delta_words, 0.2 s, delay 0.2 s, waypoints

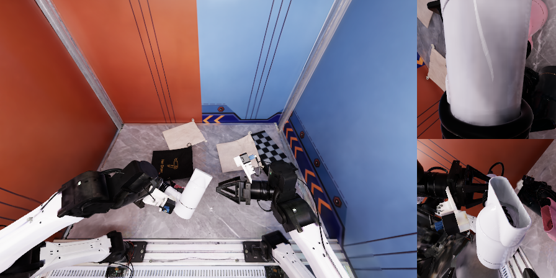R 39 485 203, -98 13 13, 18 79 59, 52. L -187 524 233, 20 82 53, -50 55 -66, 33. Camera 793, 0 76 65, 100 1 0

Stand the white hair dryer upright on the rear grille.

R up 1 tipaway 0 open 1 L right 7 up 6 away 4 tipaway 1 ccw 1 tipright 3 close 33
